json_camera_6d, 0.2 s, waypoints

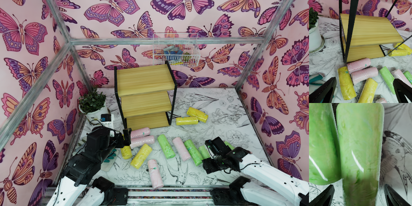R 301 327 809, -6 47 88, 96 -21 18, 79. L -157 126 695, 23 -32 92, 96 -8 -27, 89. Camera 867, -1 -64 -77
{"right": {"position": [0.301, 0.327, 0.809], "rotation": [-0.265, -0.859, 0.439, 0.962, -0.208, 0.176], "gripper": 0.079}, "left": {"position": [-0.157, 0.126, 0.695], "rotation": [-0.164, -0.942, -0.292, 0.959, -0.083, -0.271], "gripper": 0.089}}

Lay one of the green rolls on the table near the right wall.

{"right": {"position": [0.304, 0.334, 0.813], "rotation": [-0.270, -0.856, 0.441, 0.961, -0.215, 0.172], "gripper": 0.077}, "left": {"position": [-0.157, 0.126, 0.695], "rotation": [-0.164, -0.942, -0.292, 0.959, -0.083, -0.271], "gripper": 0.089}}
